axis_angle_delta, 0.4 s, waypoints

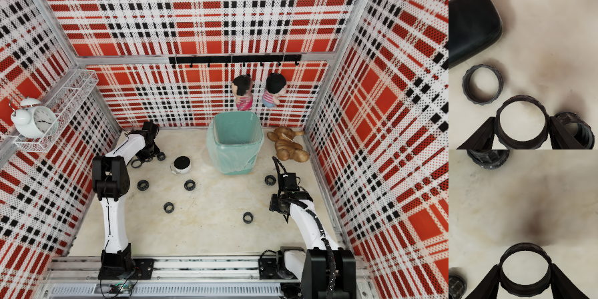R 224 -314 59, 31 -3 -95, -23 -97 -4, 55. L 508 331 50, 25 34 -91, 71 -70 -6, 55. Camera -129 -86 890, 63 1 -78, 0 -100 -2

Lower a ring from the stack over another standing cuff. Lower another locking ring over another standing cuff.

right position: -1.9 5.9 0.7; rotation: 0.08 -0.30 0.95 7.8; gripper: 1.4
left position: 1.7 -3.5 2.7; rotation: -0.12 -0.25 -0.96 13.7; gripper: 1.4
